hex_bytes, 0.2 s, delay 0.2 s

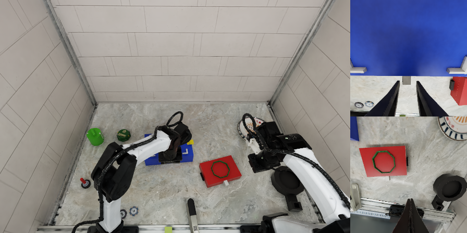R 334 716 345, -3 98 18, 97 -2 23, 0. L -18 813 418, -2 99 12, 100 1 9, 33. Camera 886, 1 76 65, 100 -1 0

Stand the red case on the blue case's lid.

8048057FC7FA8107F5FFF7EE8D67BC7428949A146D
